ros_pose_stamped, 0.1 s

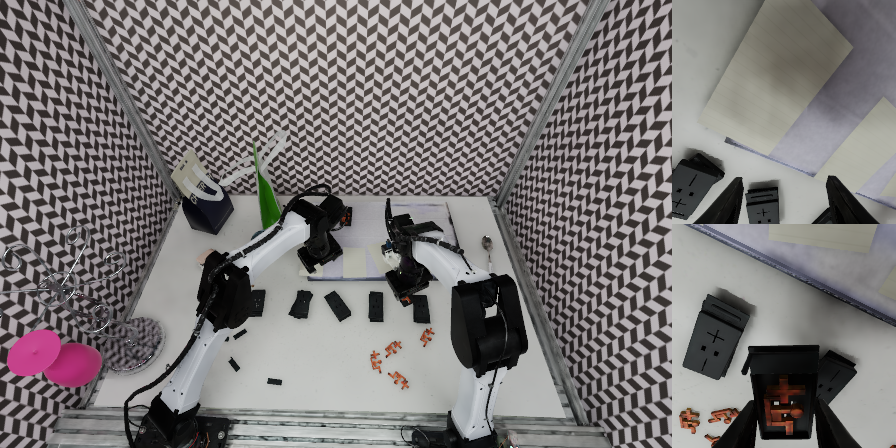R 340 -201 72, -1 -1 -100, 47 -88 1, 38. L 424 23 67, 12 -7 -99, 58 -80 13, 61. Camera -102 -61 881, 64 5 -77, 6 -100 -2
right_pose: {position: {x: 0.3399, y: -0.2014, z: 0.0716}, orientation: {x: 0.970, y: 0.244, z: -0.005, w: 0.005}}
right_gripper: {position: 0.0382}
left_pose: {position: {x: 0.4236, y: 0.0225, z: 0.0667}, orientation: {x: 0.948, y: 0.310, z: 0.046, w: 0.053}}
left_gripper: {position: 0.0611}

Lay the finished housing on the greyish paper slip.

right_pose: {position: {x: 0.3643, y: -0.2306, z: 0.0756}, orientation: {x: 0.980, y: 0.200, z: -0.005, w: 0.005}}
right_gripper: {position: 0.0351}
left_pose: {position: {x: 0.4236, y: 0.0225, z: 0.0666}, orientation: {x: 0.948, y: 0.310, z: 0.046, w: 0.053}}
left_gripper: {position: 0.0609}
